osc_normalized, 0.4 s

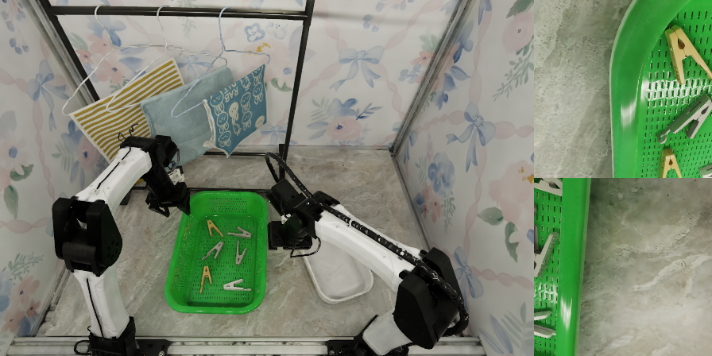R 246 -92 146, 19 21 -96, 11 -98 -19, 60. L 352 217 138, -11 -18 -98, -2 -98 18, 60. Camera -127 -46 882, 63 0 -77, 0 -100 1

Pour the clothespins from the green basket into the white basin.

[-0.028, 0.130, -0.015, -0.004, 0.025, -0.076, -0.30, 0.000, 0.000, 0.000, 0.000, 0.000, 0.000, -0.29]
